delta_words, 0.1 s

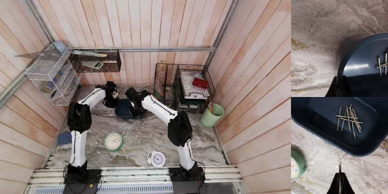R -60 740 455, -15 97 19, 89 5 45, 2. L -235 827 577, 18 98 12, 98 -18 -5, 5. Camera 882, 0 77 63, 100 1 0

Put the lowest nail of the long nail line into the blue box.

R left 16 down 8 away 49 tipaway 4 cw 3 tipleft 3 close 2 L down 3 near 3 tipnear 1 ccw 1 tipleft 1 close 5
